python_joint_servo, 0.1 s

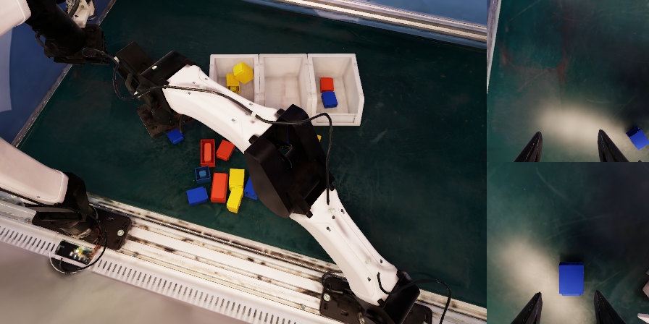R joints 65 146 135 -58 5 15, 257 205 65, 22 26 -94, 75 -66 0, 47. L joints 16 85 68 -53 1 1, 316 386 154, 32 7 -94, 25 -97 1, 52. Camera -87 -78 699, 42 13 -90, 28 -96 -1
right.servo_j([1.140, 2.552, 2.360, -1.016, 0.093, 0.261])
right.gripper.move(0.047)
left.servo_j([0.274, 1.488, 1.187, -0.927, 0.025, 0.011])
left.gripper.move(0.052)

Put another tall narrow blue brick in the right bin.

right.servo_j([1.136, 2.561, 2.290, -0.924, 0.104, 0.252])
right.gripper.move(0.048)
